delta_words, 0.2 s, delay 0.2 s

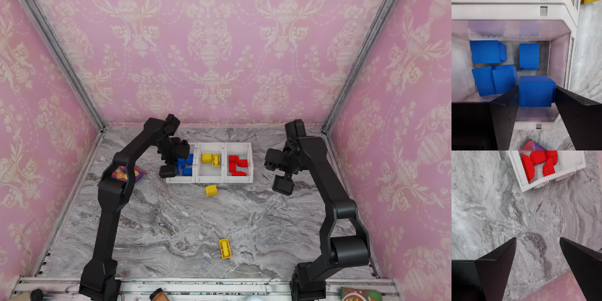R 204 698 468, -8 94 33, 34 -28 90, 59. L -208 820 574, 13 99 0, 1 0 -100, 38. Camera 880, 0 78 63, 100 0 0

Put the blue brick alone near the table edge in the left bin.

R right 0 tipaway 0 L down 10 away 1 tipaway 0 close 38
